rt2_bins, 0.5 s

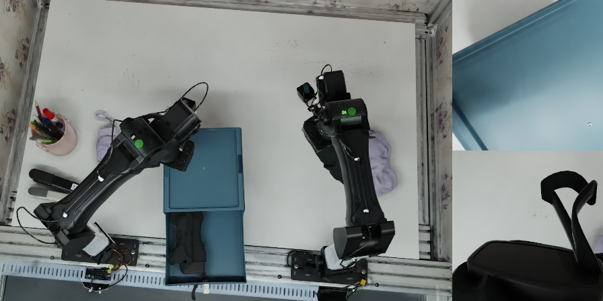R 303 -239 225, 14 -1 -99, 57 -82 8, 47. L 216 93 274, 17 -18 -97, -33 -94 12, 4. Camera -83 -37 1455, 26 2 -97, 8 -100 0

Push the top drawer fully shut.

0 123 131 134 127 124 141 247 136 130 122 127 128 141 246
